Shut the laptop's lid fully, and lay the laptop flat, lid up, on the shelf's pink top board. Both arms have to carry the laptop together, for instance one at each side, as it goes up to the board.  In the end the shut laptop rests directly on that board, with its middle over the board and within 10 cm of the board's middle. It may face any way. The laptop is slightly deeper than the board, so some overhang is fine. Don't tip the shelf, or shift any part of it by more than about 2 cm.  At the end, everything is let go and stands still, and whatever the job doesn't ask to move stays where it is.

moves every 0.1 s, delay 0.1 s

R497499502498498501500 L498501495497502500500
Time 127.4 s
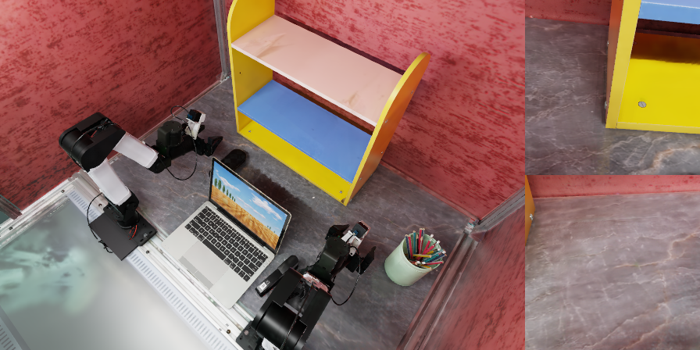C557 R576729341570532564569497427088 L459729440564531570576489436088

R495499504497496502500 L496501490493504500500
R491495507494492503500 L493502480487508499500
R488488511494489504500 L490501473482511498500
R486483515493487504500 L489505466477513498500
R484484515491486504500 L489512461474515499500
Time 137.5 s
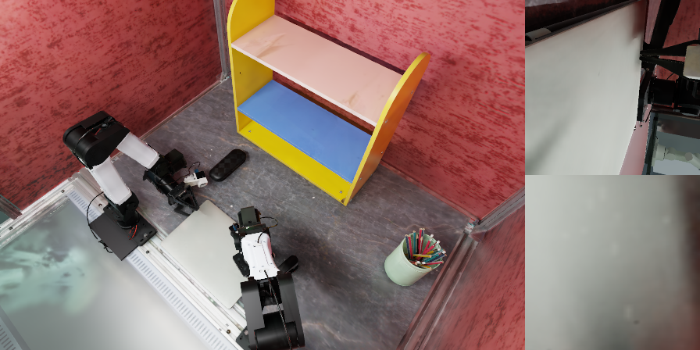C557 R496749325495600504583502555000 L451742365573529437523404483088

R502500498
R502500498
R502500498
R501502496 L499499502
R502504495 L500497502
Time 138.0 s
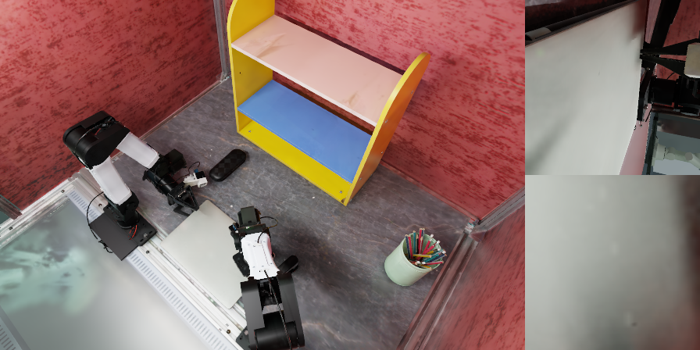C557 R496749325495600504583502555000 L451742365573529437523404483088

R502507493 L501496500
R502510491 L503494500
R503512489 L507493497
R503513488 L510492495501500499500
R503513488 L513493493
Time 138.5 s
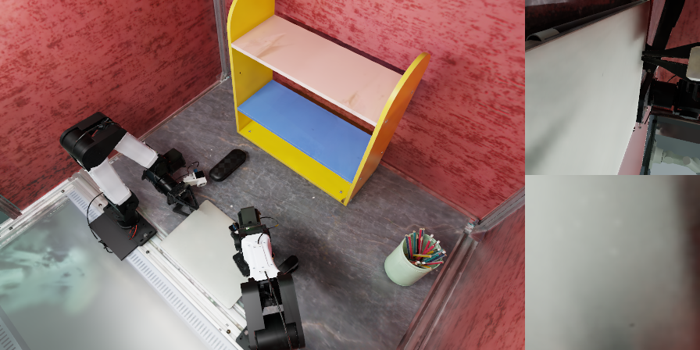C557 R496749326495600506583501555000 L450742365572531439527405483088

R503513488497500499500 L515491492500500497500
R503513488497500499500 L513490494499500496500
R503513488496500499500 L513490494498500495500
R503513488496500499500 L513490494498501495500
R503513488496500499500 L513489492499502494500
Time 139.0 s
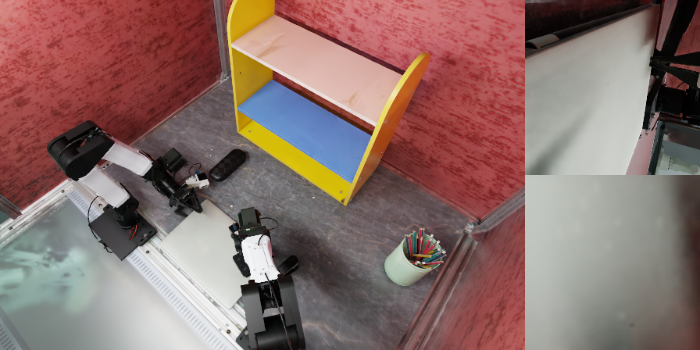C557 R496749326495600507583501555000 L453742363572535440531407482088

R503513488496500499500 L511490494500502494500
R503513488496500499500 L511490494501502493500
R503513488496500499500 L512490494501502493500
R503513488496500499500 L511490494501502493500
R503513489496500499500 L509490496501502493500
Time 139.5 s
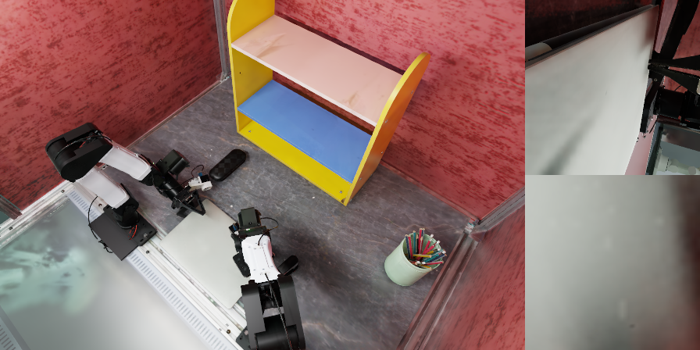C557 R496749326495600507583501555000 L455742361572535440532407483088

R503513489496500499500 L507490497501502493500
R503514488496500499500 L506490497502502493500
R503513489496500499500 L506490497502503493500
R503513489496500499500 L506490497502503492500
R503513489496500499500 L506490497502503492500
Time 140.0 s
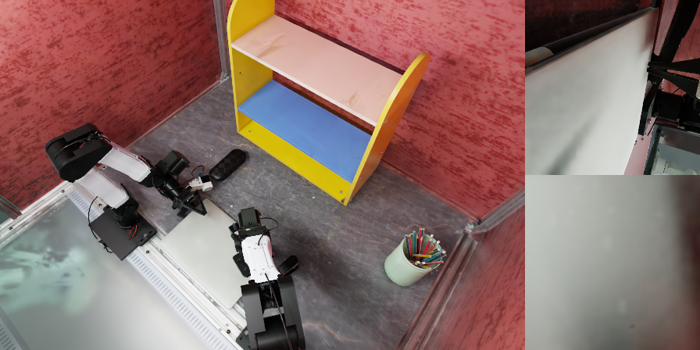C557 R496749326495600507583501555000 L456742361572535440532407484088

R503513489496500499500 L506490497502503492500
R503513489496500499500 L506490497502503492500
R503504489496500499500 L504490498501503491500
R503494489496500499500 L501489499500503489500
R496485488499500497500 L499489500499503488476
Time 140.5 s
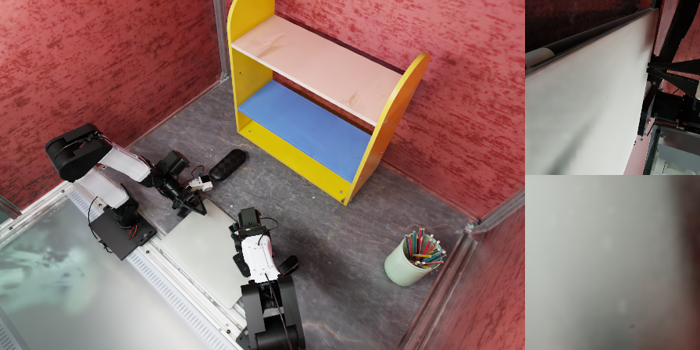C557 R496749326495600507583501555000 L456742361572535440532407484088

R489476489502499495500 L498489499497503487476
R478471492509498492500 L498488499497503486462
R472471494514498489500 L498487498498504486475
R482480495511501490500 L499485497499504486486
R484482497512503488514 L500485497499504486475
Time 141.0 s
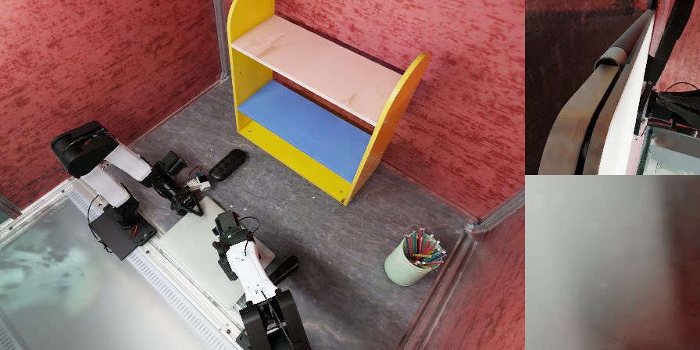C557 R486742322498599513578493562000 L454743362574531441530405488041

R483481501514504486507 L499486497498504487475
R486483502513503488500 L500487497498504488486
R484482503515503488507 L500488497499504490481
R485483503516504486511 L499489498498503491482
R476482502518501484518 L499494499498501495485
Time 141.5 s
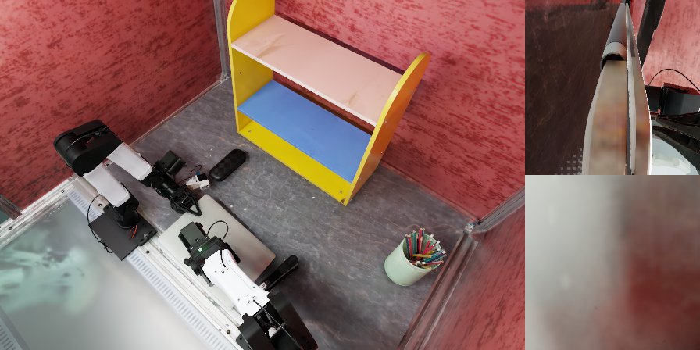C557 R476736321509596526575476562012 L454740362575523438519403487016

R472480504520500484512 L499497499497500498486
R476481508522501483518 L498496501496499500486
R478481510523502483512 L496496503495497501490
R478481511523501483519 L493495507493495502490
R478481513524500483513 L492493510492493503490
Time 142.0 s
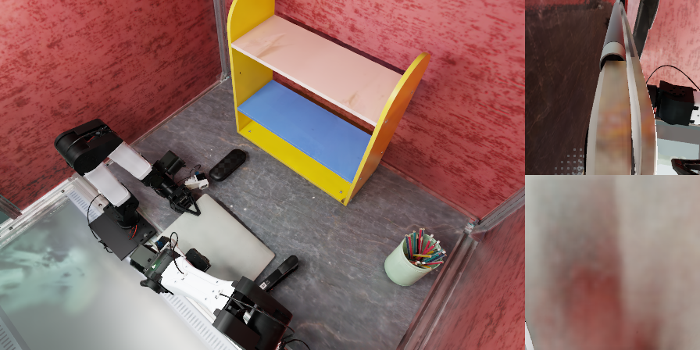C557 R459731320521586546565453560041 L453740362576521439518402489015

R479482515524499483518 L492492514491491504490
R480483516525499483512 L492492515491490504490
R480485518525498483508 L491491516490489504490
R480485519525497483500 L491491516489489504490
R480486521525496483500 L490491516488489504490
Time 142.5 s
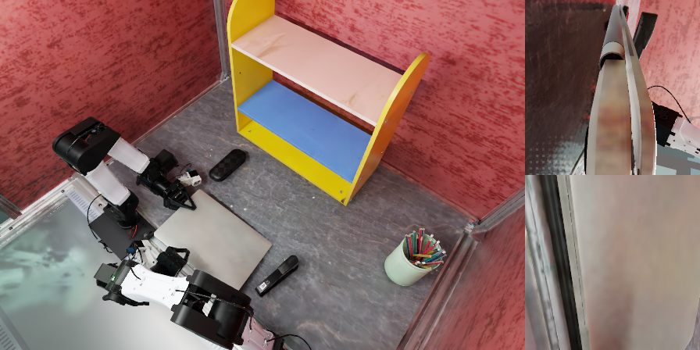C557 R446729324532569565553430549063 L449739367582520447525403501015

R482487522524496483500 L490491515488489503490
R489487518520497487500 L492492510490492502490
R492488516518497488500 L494492506491494501490
R494488515517497489500 L496492503492495501490
R492489514516497489500 L497492503491495501490
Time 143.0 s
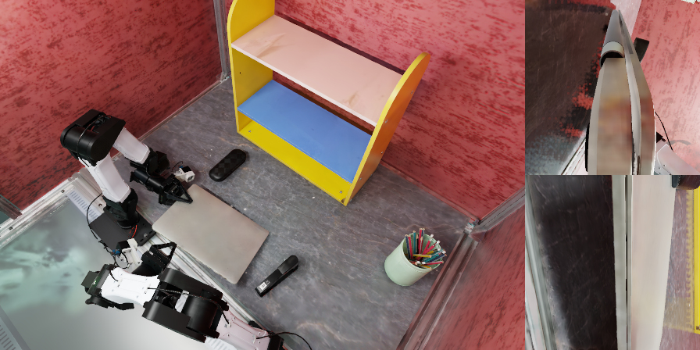C557 R438730330538551577541416536063 L446738372586520454528404510015

R493491512514497489500 L498492503492495501490
R495491510512497490500 L499492503492496500490
R496490509511497491500 L500493503492496500490
R497491509511497491500 L501493503492496500490
R496492509511497491500 L501493502493497500490
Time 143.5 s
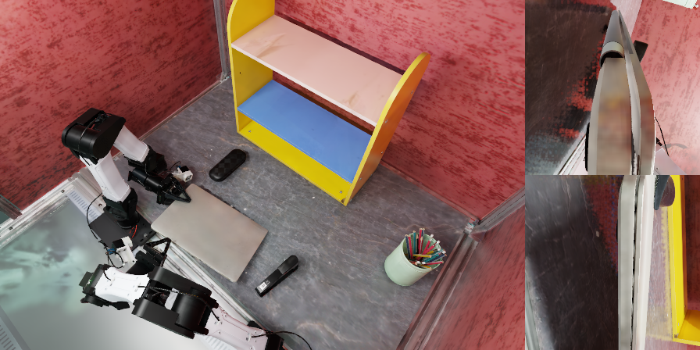C557 R434730333539541582535411528063 L445738372587520455528405512015

R497493509510497491500 L501493502493497500490
R499493507509497493500 L501493502493497500490
R501491505508498494500 L501494502494497499490
R501491504507498494500 L502494502496498499490
R502492504506498495500 L502495501497498498490
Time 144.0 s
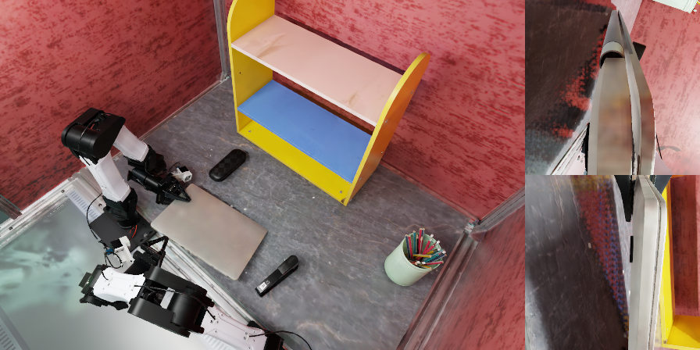C557 R433730335540536584531408524063 L444738373587520456530406517015

R502493503505498495500 L502496502498498498490
R502493503505498495500 L502496501500499497490
R502494503505498495500 L502496501500499497490
R503496502503499496500 L502496501501499497490
R503498501502499496500 L502496501501499497490
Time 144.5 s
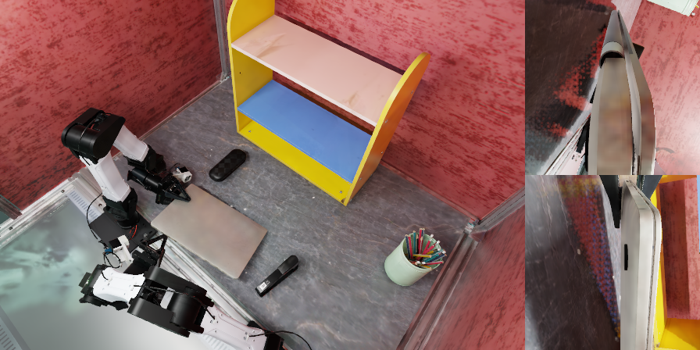C557 R433728336539532586530407521063 L444737373587520456531407520015

R503501500 L502497501501499497490
R502502499 L501497500500499497490
R502503499 L501498500
R501502499 L501498499
L501498499
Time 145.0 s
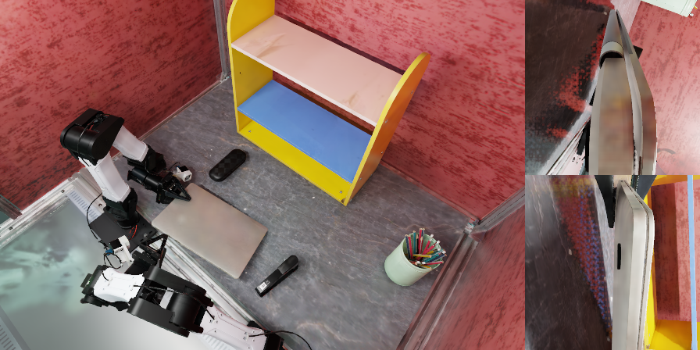C557 R433728336540529587526405520063 L445737373588520456530406518015

L500498499
L500498499
L500498499
L500497499
L500497499
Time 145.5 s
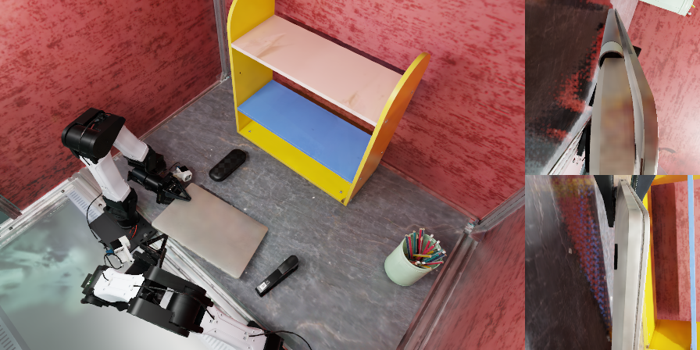C557 R434728336540529587526405520063 L445737373588519457529406518015

L500497500
R502501505499501501500 L500497500
R504503510 L500498500
R507505519499502501500 L501498500
R510505527499503501500
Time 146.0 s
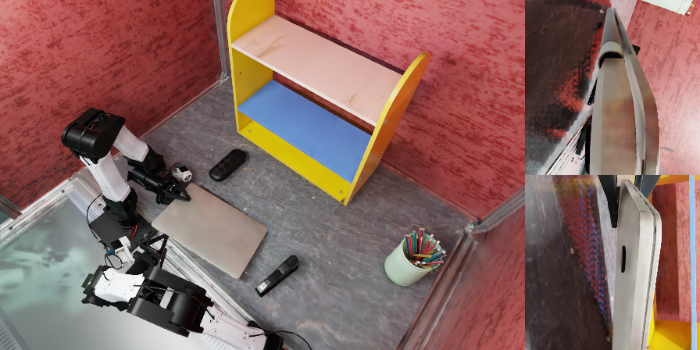C557 R434730336540529587525405520063 L445737373588518456528406518015

R510502533499503502500
R509500534500503503500
R504497529501501504500
R500493524501500505500
R496490515502499505460
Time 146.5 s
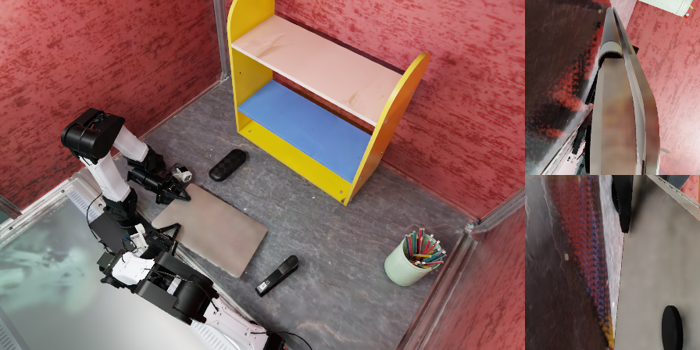C557 R440735347546530584523405522063 L445737373588518457529407521015

R494487509502499505460
R494487505502499506460
R494494503500499506476
R494496502499499506484 L500498500497500501490
R494495501498499504484 L499498499497500501490
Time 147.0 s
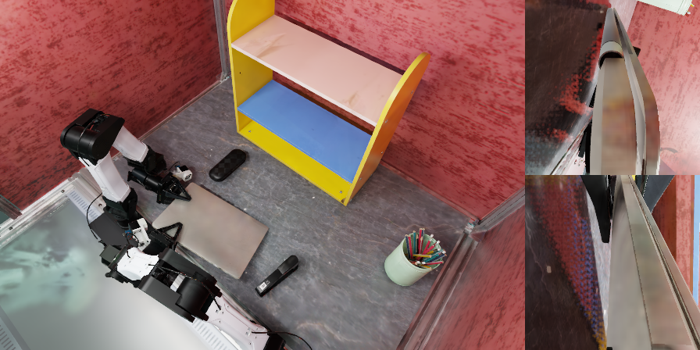C557 R441733350546528584523405518016 L445737373588518457528405516015

R494495501498499504484 L499498499497500501490
R494489500498498504490 L500492500497499501490
R494484499499497504490 L501487501
R496474500500496503490 L502475502499497501490
R498467501502495503490 L503467505501496501490
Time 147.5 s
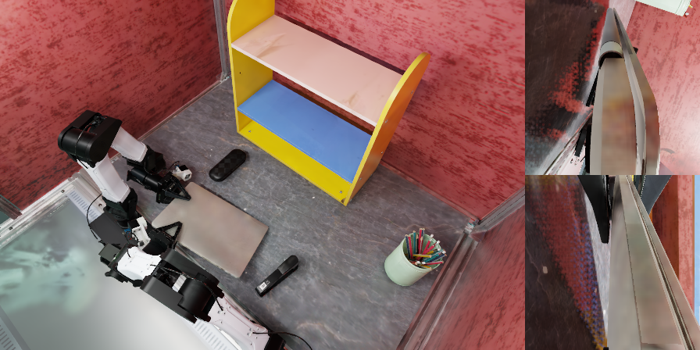C557 R442731350545529584526405519016 L445735373589519457528406517015

R500459503503494502490 L504458507502495501490
R500457504503493501490 L505456509503495501490
R500461505503493500490 L505459511503495501490
R499465505503494499490 L505464511503496501490
R497478504502496499490 L505478510503498501490
